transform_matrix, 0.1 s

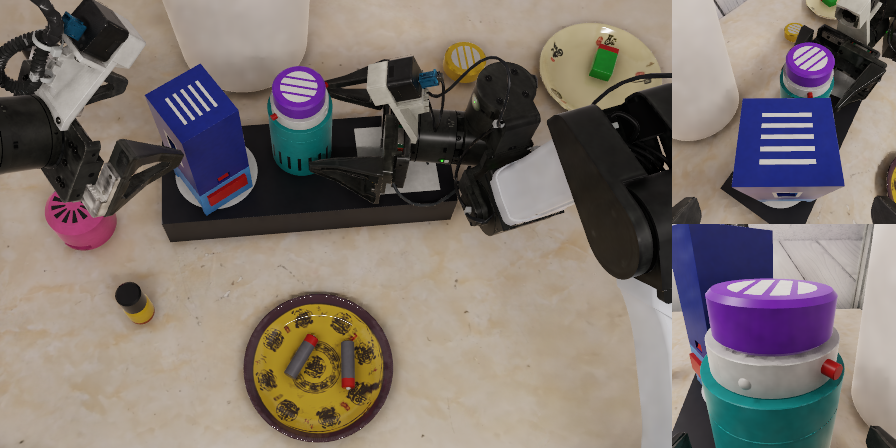R 412 -7 97, 8 100 1, 100 -8 1, 92. L 344 158 212, 48 -66 -58, -80 -60 1, 89. Camera 3 -2 745, 41 -2 -91, -1 -100 2
right matrix: -0.015 0.997 0.082 0.412 -0.009 -0.082 0.997 -0.007 1.000 0.015 0.010 0.097; gripper: 0.092
left matrix: 0.348 -0.804 0.483 0.344 -0.462 -0.595 -0.658 0.158 0.816 0.006 -0.578 0.212; gripper: 0.089

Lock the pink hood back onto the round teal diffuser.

right matrix: 0.010 0.997 0.082 0.411 -0.001 -0.082 0.997 0.008 1.000 -0.010 0.000 0.094
left matrix: 0.349 -0.803 0.482 0.344 -0.462 -0.595 -0.657 0.158 0.815 0.006 -0.579 0.212; gripper: 0.090
